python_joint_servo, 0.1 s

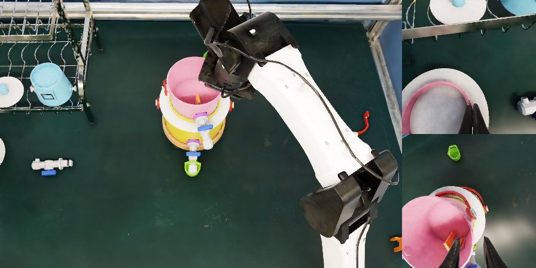R joints 33 121 131 -81 11 51, 412 -88 230, 37 0 -93, -33 -94 -13, 30. L joints 33 90 38 -2 28 33, 335 426 56, 68 -12 -72, -17 -99 0, 3. Camera -4 4 866, 43 -6 -90, -3 -100 5
right.servo_j([0.569, 2.114, 2.283, -1.412, 0.192, 0.882])
right.gripper.move(0.030)
left.servo_j([0.569, 1.572, 0.666, -0.041, 0.491, 0.573])
left.gripper.move(0.003)

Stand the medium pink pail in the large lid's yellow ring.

right.servo_j([0.586, 2.154, 2.456, -1.568, 0.192, 0.894])
right.gripper.move(0.031)
left.gripper.move(0.000)
